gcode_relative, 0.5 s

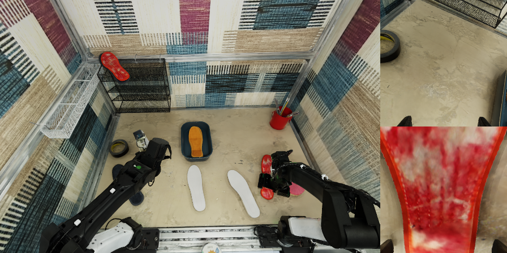R 193 -303 15, 6 2 -100, -35 -94 -4, 85. L 311 241 214, 78 26 -57, 42 -89 17, 55. Camera -94 58 866, 63 1 -78, -2 -100 -2

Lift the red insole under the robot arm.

T1 G91 G1 X6.7 Y17.2 Z4.7 A-0.1 B0.1 C-0.4 S85.7
T2 G91 G1 X-92.9 Y44.4 Z-81.1 A2.5 B8.5 C13.0 S89.6
